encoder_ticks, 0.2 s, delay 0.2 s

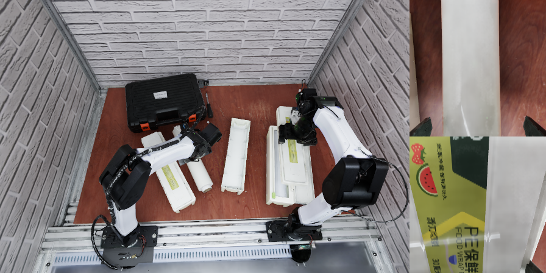R joints -3 93 81 -75 0 5, 303 -322 146, 6 -1 -100, -14 -99 0, 88. L joints -46 107 76 -47 -23 -67, 314 73 64, 40 14 -90, 38 -92 3, 87. Camera -98 44 878, 51 -3 -86, -4 -100 1
2015,3104,2975,1196,2051,2101,88,1529,3265,2910,1517,1784,1291,87

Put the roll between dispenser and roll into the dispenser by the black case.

2015,3104,2975,1196,2051,2101,47,1530,3297,2882,1544,1792,1293,87
